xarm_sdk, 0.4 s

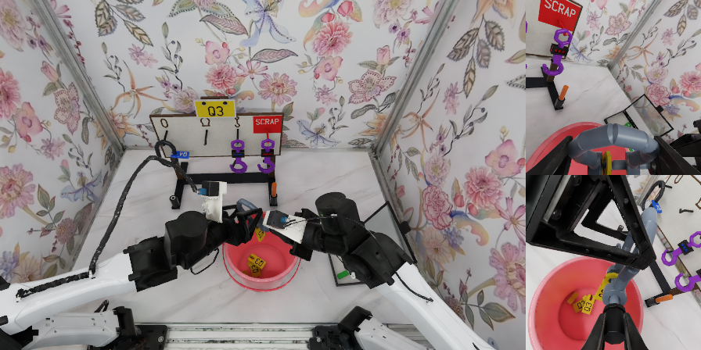R 188 -96 296, 45 72 -53, 89 -30 35, 17. L 228 -20 315, 72 -66 -22, -48 -70 53, 75. Camera -130 -55 880, 64 0 -77, 0 -100 1
right.set_servo_cartesian([188.4, -96.0, 296.1, 147.1, -50.5, 97.7])
right.set_gripper_position(152)
left.set_servo_cartesian([228.5, -19.9, 314.7, 112.5, -55.1, 28.8])
left.set_gripper_position(676)

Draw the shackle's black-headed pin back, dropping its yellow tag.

right.set_servo_cartesian([184.0, -102.1, 304.4, 131.7, -37.1, 119.4])
right.set_gripper_position(131)
left.set_servo_cartesian([228.4, -19.9, 314.7, 112.5, -55.1, 28.9])
left.set_gripper_position(300)
